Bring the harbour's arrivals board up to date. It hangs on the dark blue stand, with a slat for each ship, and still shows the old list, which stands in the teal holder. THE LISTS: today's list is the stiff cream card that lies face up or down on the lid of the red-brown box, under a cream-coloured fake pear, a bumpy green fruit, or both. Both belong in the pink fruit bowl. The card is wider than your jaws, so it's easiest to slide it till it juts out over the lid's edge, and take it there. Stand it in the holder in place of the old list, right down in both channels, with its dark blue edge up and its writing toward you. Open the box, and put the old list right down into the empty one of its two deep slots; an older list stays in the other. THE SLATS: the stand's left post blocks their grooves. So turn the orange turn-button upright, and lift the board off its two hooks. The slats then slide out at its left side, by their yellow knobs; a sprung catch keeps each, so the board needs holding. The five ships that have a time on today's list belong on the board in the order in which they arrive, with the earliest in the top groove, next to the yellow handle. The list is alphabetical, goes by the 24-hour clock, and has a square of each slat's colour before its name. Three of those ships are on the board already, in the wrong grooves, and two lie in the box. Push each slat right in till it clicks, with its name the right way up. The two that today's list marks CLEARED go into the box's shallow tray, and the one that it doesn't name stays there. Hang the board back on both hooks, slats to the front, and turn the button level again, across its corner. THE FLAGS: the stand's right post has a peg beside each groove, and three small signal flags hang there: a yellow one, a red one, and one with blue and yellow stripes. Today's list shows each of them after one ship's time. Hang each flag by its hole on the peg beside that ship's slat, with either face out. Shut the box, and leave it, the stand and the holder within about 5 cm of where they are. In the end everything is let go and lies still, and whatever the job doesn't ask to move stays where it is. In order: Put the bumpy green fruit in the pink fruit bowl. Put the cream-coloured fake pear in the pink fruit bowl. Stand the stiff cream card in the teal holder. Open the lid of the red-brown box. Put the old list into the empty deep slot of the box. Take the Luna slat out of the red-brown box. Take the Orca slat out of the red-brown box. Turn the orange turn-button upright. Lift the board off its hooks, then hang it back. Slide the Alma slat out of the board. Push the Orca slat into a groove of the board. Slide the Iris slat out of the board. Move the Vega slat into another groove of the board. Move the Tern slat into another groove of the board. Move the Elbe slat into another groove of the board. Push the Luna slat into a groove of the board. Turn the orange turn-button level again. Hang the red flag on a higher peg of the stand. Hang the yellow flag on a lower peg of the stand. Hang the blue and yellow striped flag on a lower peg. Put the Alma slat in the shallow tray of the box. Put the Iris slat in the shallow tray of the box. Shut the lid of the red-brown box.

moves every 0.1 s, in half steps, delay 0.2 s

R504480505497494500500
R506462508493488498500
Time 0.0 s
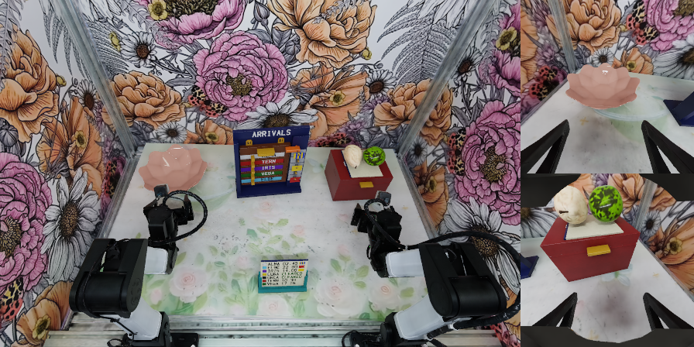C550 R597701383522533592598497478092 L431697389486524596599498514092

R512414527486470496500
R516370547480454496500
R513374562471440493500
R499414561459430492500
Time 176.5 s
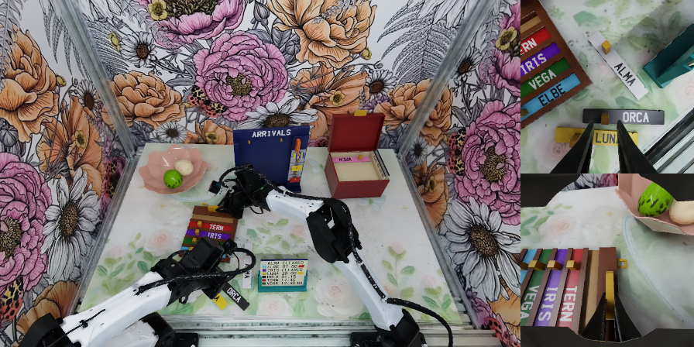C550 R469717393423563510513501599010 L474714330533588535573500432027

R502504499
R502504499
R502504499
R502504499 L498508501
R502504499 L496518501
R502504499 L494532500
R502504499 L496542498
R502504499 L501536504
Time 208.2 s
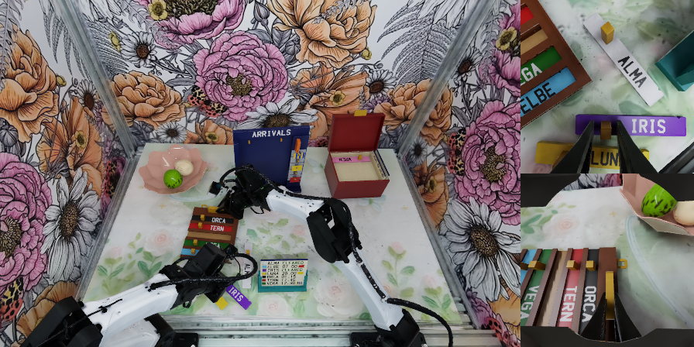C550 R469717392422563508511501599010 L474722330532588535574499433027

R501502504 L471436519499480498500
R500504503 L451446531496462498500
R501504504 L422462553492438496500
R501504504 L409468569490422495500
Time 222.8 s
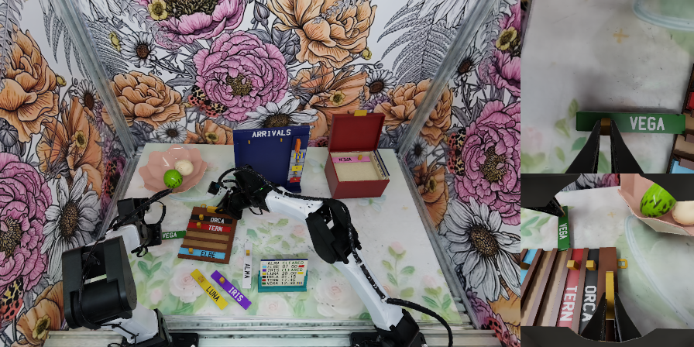C550 R468717392423563509513501599010 L414720365493588547599502511011

R503504500 L515498511497520497490
L517500514496520495490
L521502516498522494490
L521506516496520493490
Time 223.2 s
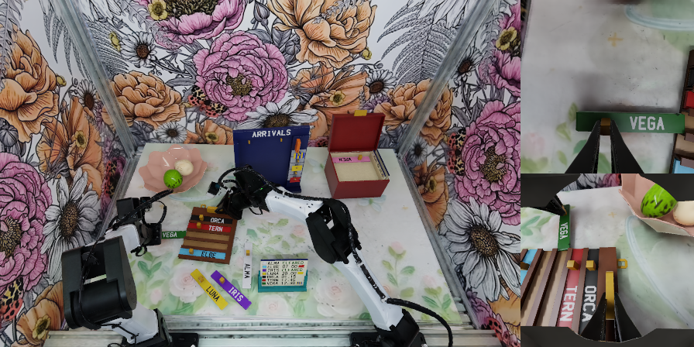C550 R468717391423563509512501599010 L414720366495587549600504504011

L524508516496520493490
L527510516496518493490
L529508515496518493490
L530508517496518493490
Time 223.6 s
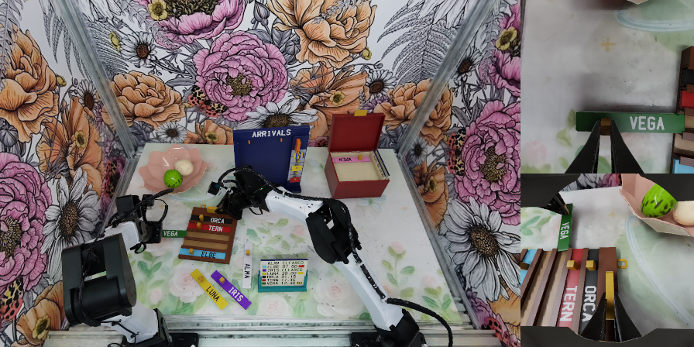C550 R468717391423563509512501599010 L415719368497587549600504498011

R501504502 L526508515496516493490
R501504502 L522508513496512493490
L513506510496508493490
L511506507498506494490
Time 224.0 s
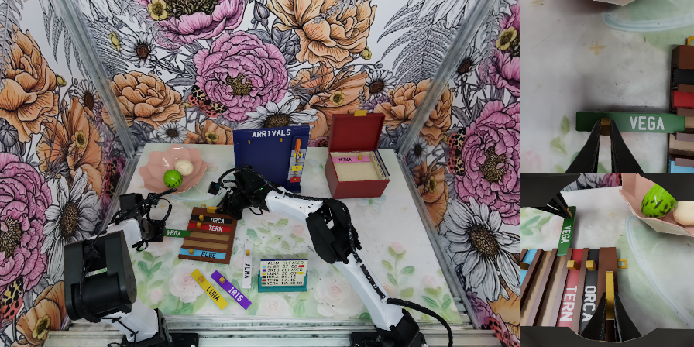C550 R468717391423563509512501599010 L417720370501587549600504492011

L511506507498506494490
R501502502 L511506507498504494490
R501502502 L508504506498504494490
L505502503
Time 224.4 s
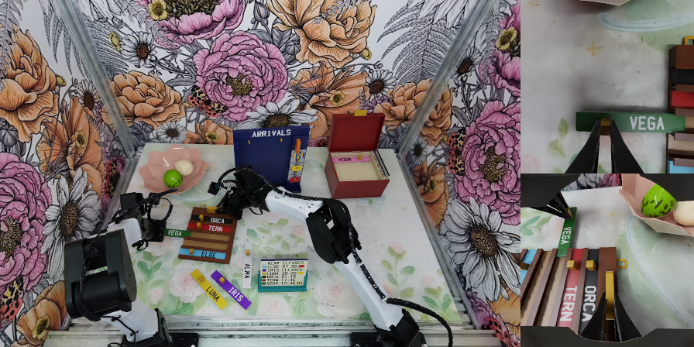C550 R468717391423563509512501599010 L418720370502588548599503490011

R501504502
R501504502
hold
R501502502 L497498503
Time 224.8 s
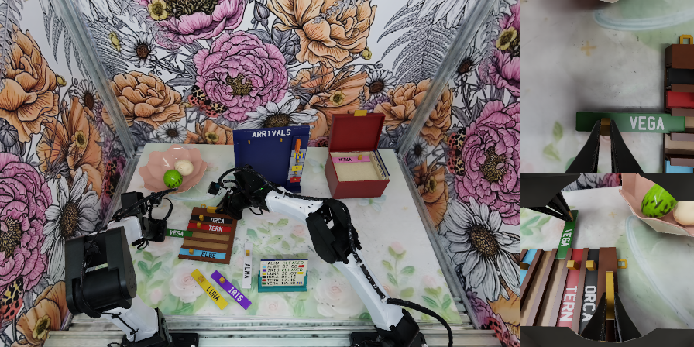C550 R468717391423563509512501599010 L419720370505588547599501488011

R501502502 L497498503
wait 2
R501504502
R501502502
L504502505502500499514
L511502507502502499508
L528502505502502496506
L545500504502502493500
L562500499502500490500
L570502496501496489500
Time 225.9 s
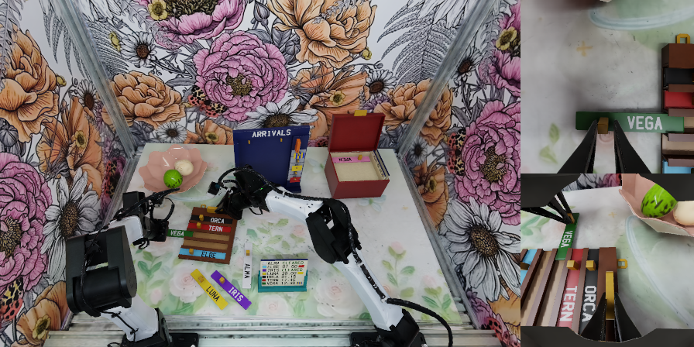C550 R468717391423563509512501599010 L421721371506588546599500486019

R501504502 L579502488500496484500
R501502502 L601504486499500480500
L620504484501506473500
L633504484500510469500
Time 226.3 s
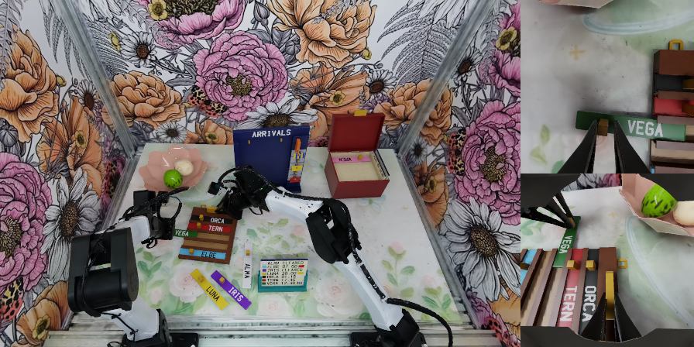C550 R468717391423563509512501599010 L425721372501588547600503491019

L640504483500512463500
L633504484500510463500
L594506481498502473500
L551502486499494483500
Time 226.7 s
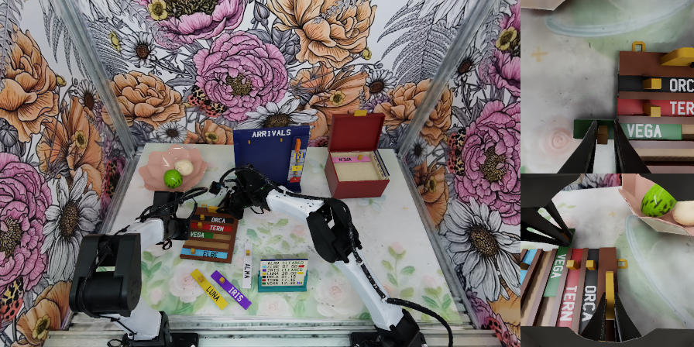C550 R469717392422563508511501599010 L441721371510588547599496486019

L529500491501492489500
L522500492500492494500
L525500492502494496500
L529502491
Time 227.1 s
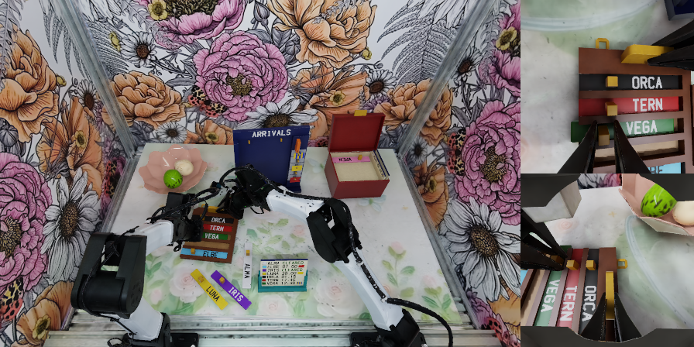C550 R469717392422563508511501599010 L450721370518587545598488485019

L528500490
L523500491500500494500
L511502491
L509502492
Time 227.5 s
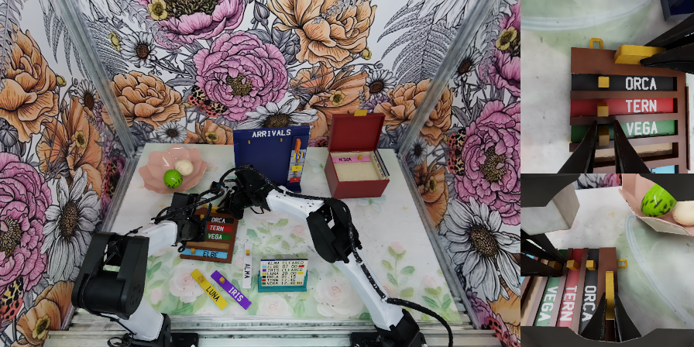C550 R469717392422563508511501599010 L453721370517587546598488486019

L509502492
L509502492
L509502492
L509502492
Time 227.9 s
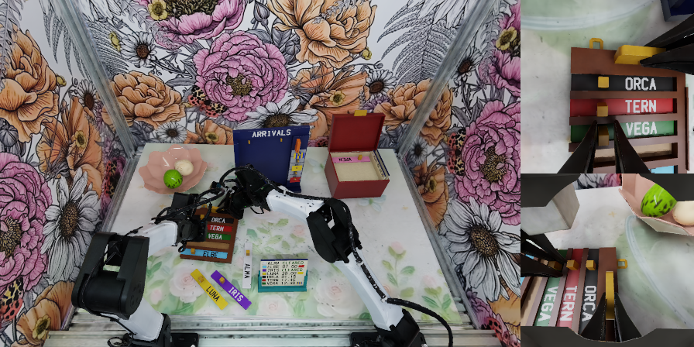C550 R469717392422563508511501599010 L453721370517587546598488487019

L508502494
L506502492
L506502492
L506502492
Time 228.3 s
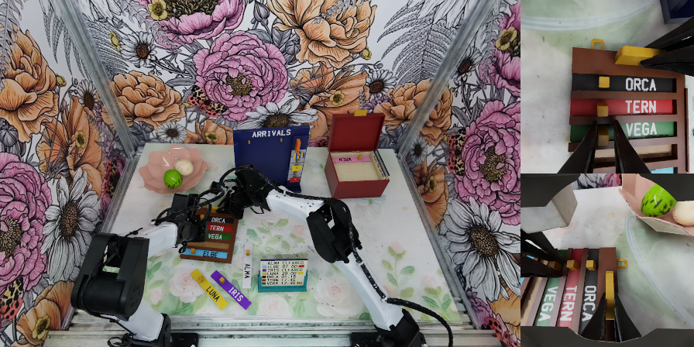C550 R469717392422563508511501599010 L453721370516587547599488488019

L508500494
L508502494
L506502495
L506502495
L506500495
L506500495
L506500495
L506502495
L505502496
L505502496
L505500496
L505500496
L505502496
L503500497
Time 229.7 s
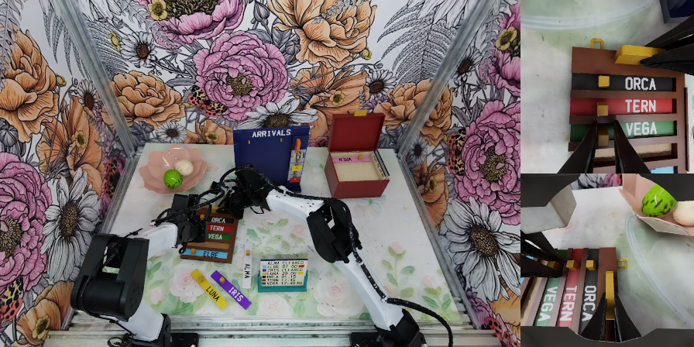C550 R469717392422563508511501599010 L453721370516587547599488488019

L503500497
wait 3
L496494493500498497506
L491488489502496499506
R498502504 L486472486
R498502504499506498491 L480460488501494502500
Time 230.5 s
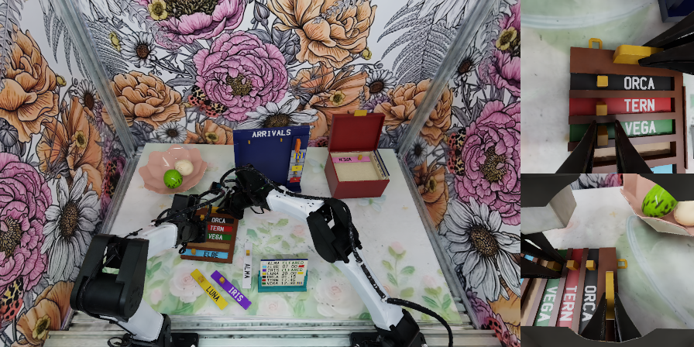C550 R469717392422563507510501600010 L454721369518587547598487487023

R498502507499508498491 L480458514501494502505
R498502507499510498491 L481456545504492502500
R498502507499510498491 L480466567508490504500
R498502507499510498491 L475478579512488505500
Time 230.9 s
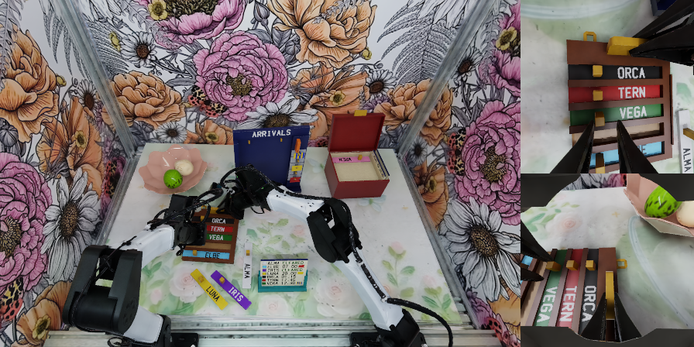C550 R469717391422562506508500600010 L455717364522588542598483486028

R498502507499510498491 L458496562512484514500
R498502507499510498491 L448502550510482518500
R498502507499510498491 L444496548514480520500
R498502507499510498491 L442492549515480521500
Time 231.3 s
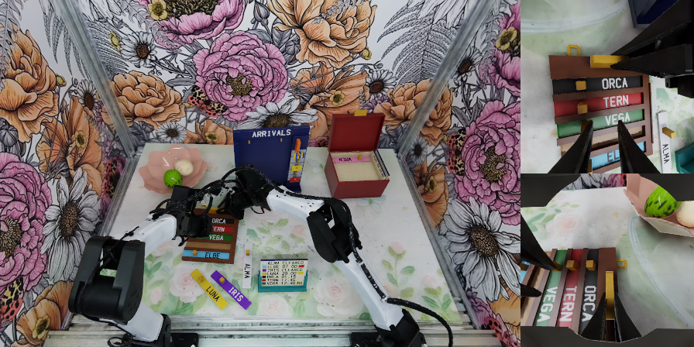C550 R469717391422562506508500600010 L460714368530587540595475483029

R498502507499510498491 L441492550515480521500
R498502507499510498491 L441492550517480523500
R498502507499510498491 L442494546515480524500
R498502507499510498491 L449496538514482522500
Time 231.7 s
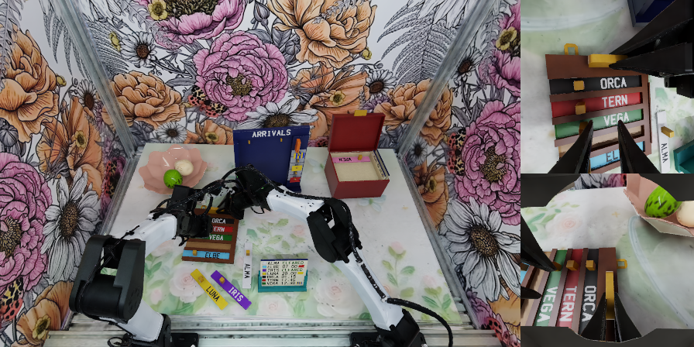C550 R469717391422562506508500600010 L460714369531587539595474483029

R499502508499510498491 L460498526510486518500
R498502507499510498491 L469500516506490516500
R498502507499510498491 L475500508503492513500
R498502507499510498491 L484502503501494510500
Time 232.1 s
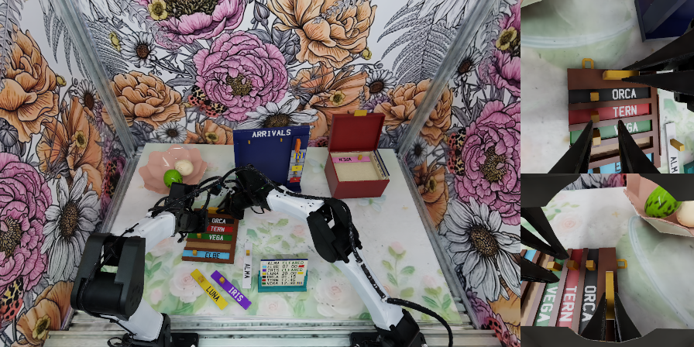C550 R469717391422562506508500600010 L456714373525586545597479486029

R498502507499510498491 L490502501500496506500
R498502507499510498491 L496502498
R498502507499510498491
R498502507499510498491
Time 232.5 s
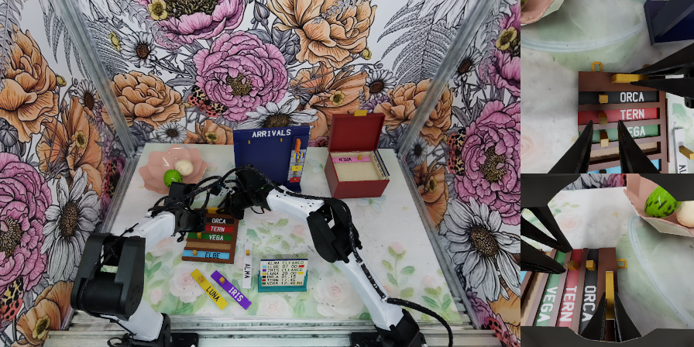C550 R469717391422562506508500600010 L453714374519586547598485489029

R498502507499510498491
R498502507499510498491 L503500497
R498502507499510498491 L503500497
R499502508499510498491
R498502507499510498491
R498502507499510498491
R498502507499510498491 L503508497
R498502507499510498491 L505516496
R498502507499510498491 L503526497
R498502507499510498491 L503530497500498500500
R498502507499510498491 L502528496
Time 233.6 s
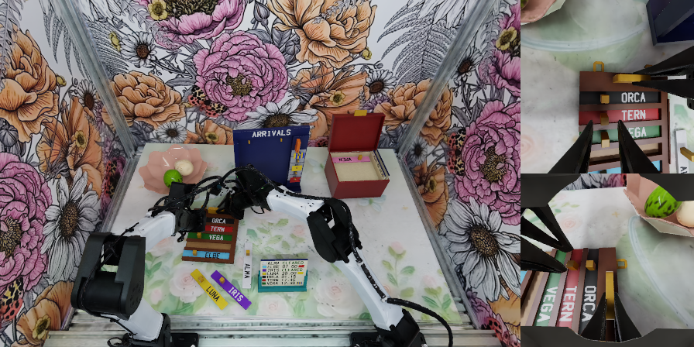C550 R469717391422562506508500600010 L453714374518586547598485490029

R498502507499510498491 L500528494
R498502507499510498491 L503528497
R498502507499510498491 L505524496
R498502507499510498491 L503526495
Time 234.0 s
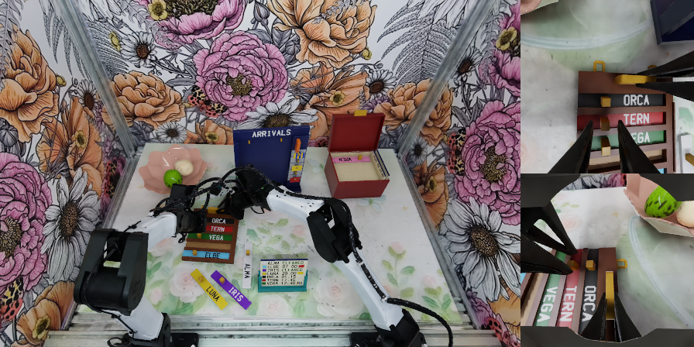C550 R469717391422562506508500600010 L453717375518586547598484491029

R498502507499510498491 L503528495
R498502507499510498491 L503524495
R498502507499510498491 L504520492
R498502507499510498491 L502514490
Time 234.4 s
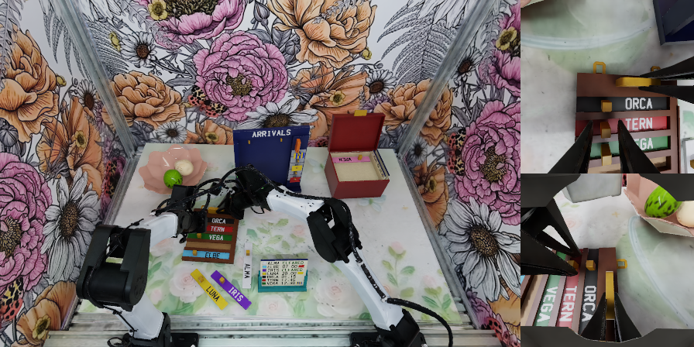C550 R469717391422562506508500600010 L453719376518586548598484491029

R498502507499510498491 L504514489
R498502507499510498491 L504514489
R498502507499510498491 L502512490
R498502507499510498491 L502504496
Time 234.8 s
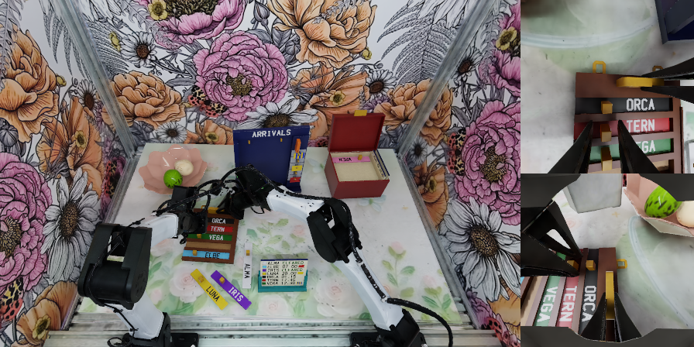C550 R469717391422562506508500600010 L454720376518586547598484491029

R499502508499510498491
R498502507499510498491
R498502507499510498491
R498502507499510498491
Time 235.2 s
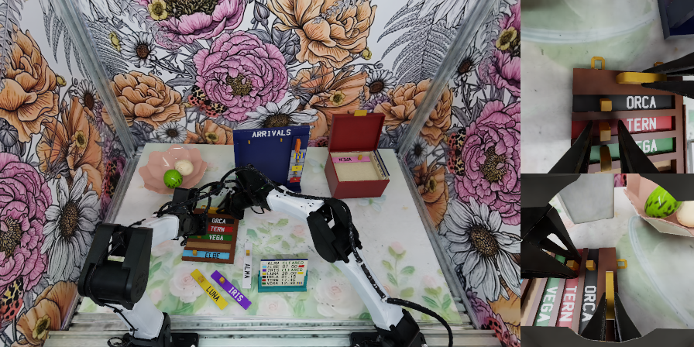C550 R469717391422562506508500600010 L454721375518586547598484491029

R498502507499510498491
R498502507499510498491
R498502507499510498491
R498502507499510498491 L492502499500498500488
R498502507499510498491 L484502500500498500488
R498502507499510498491 L479502500500498500493
R498502507499510498491 L476500499
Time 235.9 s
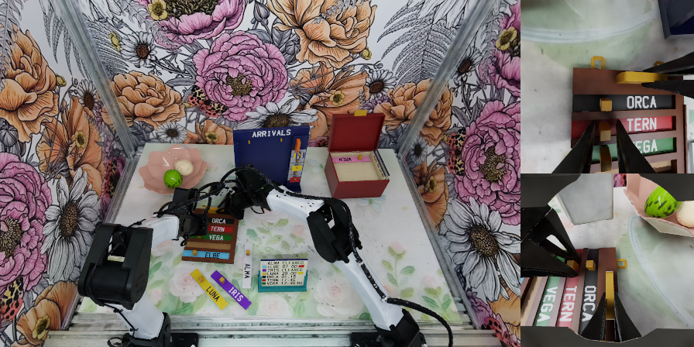C550 R469717391422562506508500600010 L454721375518586547598485491022

R498502507499510498491 L473502499
R498502507499510498491 L470502499
R498502507499510498491 L460502500500500506500
R498502507499510498491 L450502500499498508500
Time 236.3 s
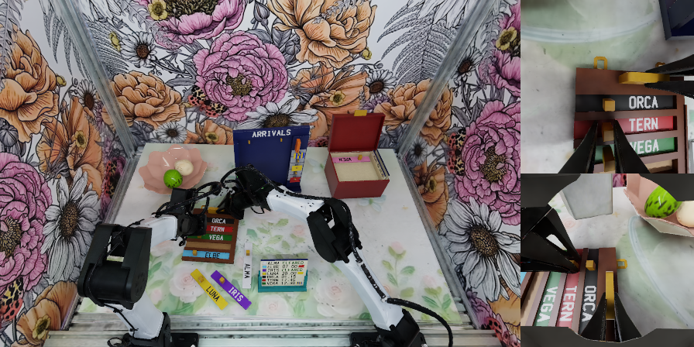C550 R469717391422562506508500600010 L453721375520586547598483491018

R498502507499510498491 L434502503500496518500
R499502508499510498491 L428502501499498527500
R498502507499510498491 L428502501499500530540
R498502507499510498491 L430500501499504530540
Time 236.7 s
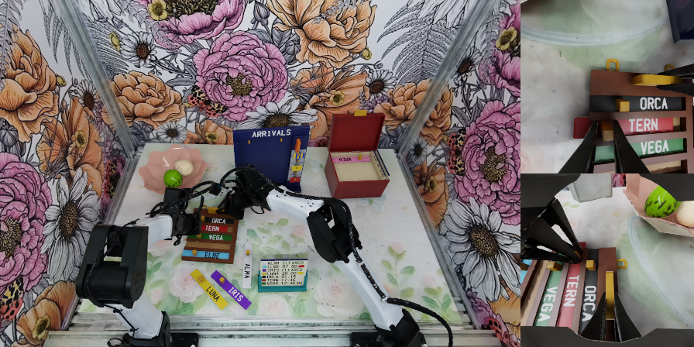C550 R469717391422562506508501600010 L447721376517586548599485492018

R498502507499510498491 L418500502498502528540
R499502508499510498491 L409500501498500523534
R498502507499510498491 L413498506499502517526
R498502507499510498491 L417496507499504514509
